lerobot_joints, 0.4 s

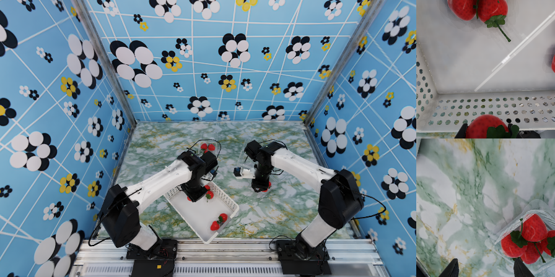R joints 32 97 73 -70 -2 -44, 241 -147 108, -8 0 -100, 97 -25 -7, 49. L joints -44 87 71 -78 -1 4, 177 140 144, -4 7 -100, -75 -66 -1, 35. Camera -117 71 885, 63 1 -77, 0 -100 -1
{"right_j1.pos": 32.2, "right_j2.pos": 96.9, "right_j3.pos": 73.4, "right_j4.pos": -69.9, "right_j5.pos": -2.1, "right_j6.pos": -44.2, "right_grip.pos": 53, "left_j1.pos": -44.1, "left_j2.pos": 86.6, "left_j3.pos": 71.3, "left_j4.pos": -78.0, "left_j5.pos": -1.3, "left_j6.pos": 4.2, "left_grip.pos": 38}

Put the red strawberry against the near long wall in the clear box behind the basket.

{"right_j1.pos": 37.8, "right_j2.pos": 98.0, "right_j3.pos": 78.6, "right_j4.pos": -76.9, "right_j5.pos": -5.3, "right_j6.pos": -30.6, "right_grip.pos": 52, "left_j1.pos": -35.1, "left_j2.pos": 92.6, "left_j3.pos": 78.5, "left_j4.pos": -76.0, "left_j5.pos": -2.6, "left_j6.pos": 15.7, "left_grip.pos": 34}
